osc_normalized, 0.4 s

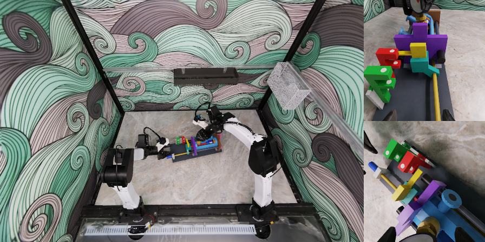R 389 -31 139, 6 58 -81, 73 -58 -36, 61. L 336 142 88, 23 -93 -30, -97 -24 -1, 48. Camera -114 61 905, 64 1 -77, -1 -100 -2

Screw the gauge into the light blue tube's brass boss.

[0.000, 0.003, 0.000, 0.028, 0.121, 0.195, -0.31, 0.000, 0.000, 0.000, 0.000, 0.000, 0.000, -0.02]
